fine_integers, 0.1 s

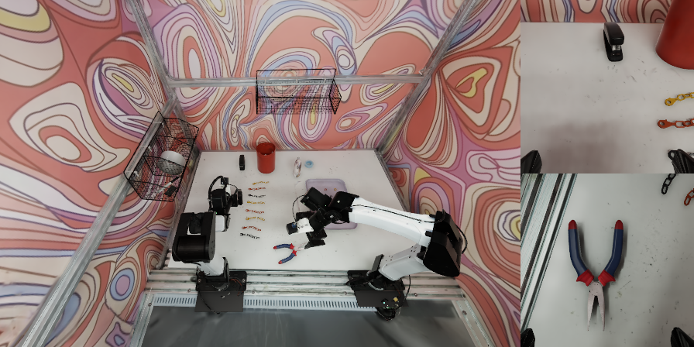R 136 -21 125, -12 42 -90, 96 29 1, 92. L 386 294 81, 91 -8 -41, -7 -100 3, 92. Camera -154 115 880, 63 3 -78, 0 -100 -4
13637,-2054,12545,-16405,-22181,-3939,9240,38627,29414,8146,25893,-715,16676,9240

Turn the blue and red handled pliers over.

13138,-2090,12628,-16233,-22127,-3714,9240,38628,29414,8149,25892,-715,16678,9240
